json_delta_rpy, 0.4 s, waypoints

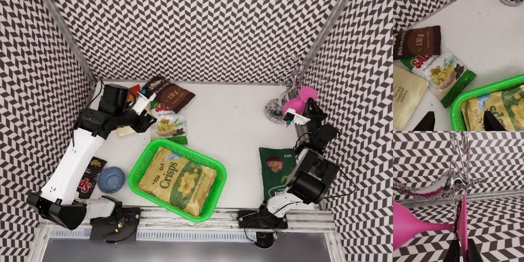R 423 -483 271, 99 1 16, -16 0 99, 5. L 305 154 313, 53 -45 -72, -65 -76 0, 49. Camera -140 -19 1000, 49 0 -87, 2 -100 1

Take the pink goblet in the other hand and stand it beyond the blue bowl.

{"right": {"position": {"x": 0.0, "y": -0.8, "z": 15.9}, "rotation": {"roll": 0.1, "pitch": 3.9, "yaw": 0.2}, "grip": 0.00}, "left": {"position": {"x": 0.1, "y": 0.0, "z": 0.1}, "rotation": {"roll": 0.0, "pitch": 0.0, "yaw": 0.1}}}
